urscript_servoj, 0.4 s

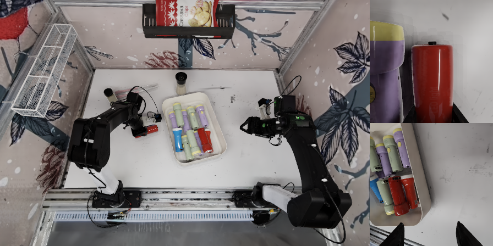R joints -3 69 61 -62 -24 6, 259 -250 185, 33 40 -86, 0 -91 -42, 60. L joints -10 104 63 -44 10 60, 318 221 27, 5 -17 -98, -94 -33 1, 35. Camera -90 32 911, 46 -2 -89, 0 -100 2
servoj([-0.0526, 1.2075, 1.0732, -1.0750, -0.4201, 0.0968]) # right
rq_move(88) # right
servoj([-0.1741, 1.8130, 1.0955, -0.7603, 0.1721, 1.0524]) # left
rq_move(157) # left

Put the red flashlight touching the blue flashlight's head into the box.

rq_move(89) # right
servoj([-0.3085, 1.7699, 1.4760, -1.1752, 0.1063, 0.6410]) # left
rq_move(214) # left
